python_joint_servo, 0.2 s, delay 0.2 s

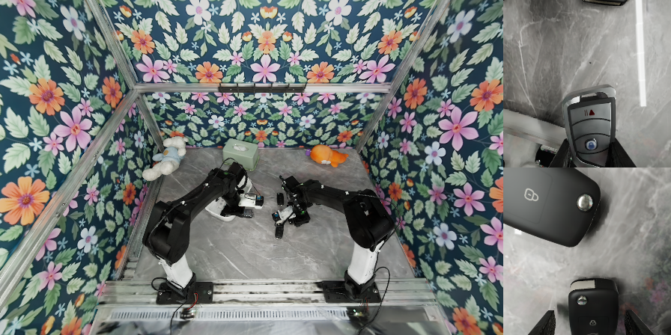R joints 31 108 69 -51 0 -73, 282 -139 20, -1 -1 -100, 97 23 -2, 54. L joints -29 100 77 -61 17 67, 275 101 111, -5 -31 -95, -99 12 1, 33. Camera -122 67 896, 63 -1 -78, -1 -100 0
right.servo_j([0.539, 1.889, 1.197, -0.882, 0.002, -1.271])
right.gripper.move(0.054)
left.servo_j([-0.500, 1.737, 1.345, -1.067, 0.305, 1.175])
left.gripper.move(0.033)

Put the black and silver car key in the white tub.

right.servo_j([0.541, 1.903, 1.196, -0.868, 0.009, -1.261])
left.servo_j([-0.367, 1.847, 1.513, -0.942, 0.176, 0.534])
left.gripper.move(0.017)
